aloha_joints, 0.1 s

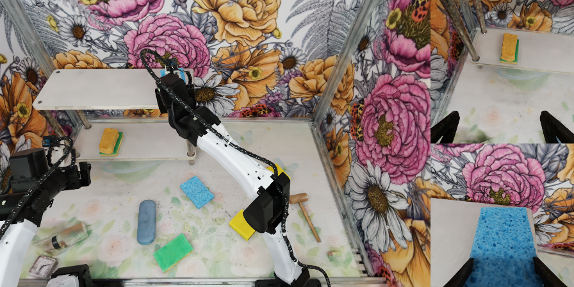R joints 44 122 135 -31 32 9, 485 44 393, 95 19 -26, 19 -98 0, 65. L joints 8 50 55 -42 0 0, 282 342 259, 79 10 -61, 13 -99 0, 93. Camera -139 -68 880, 64 -2 -77, -1 -100 1
[0.143, 0.876, 0.962, -0.733, 0.008, 0.007, 0.99, 0.772, 2.124, 2.351, -0.539, 0.552, 0.165, 0.69]

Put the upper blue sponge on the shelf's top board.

[0.153, 0.923, 0.970, -0.735, 0.009, 0.005, 1.00, 0.754, 2.142, 2.349, -0.493, 0.530, 0.157, 0.56]
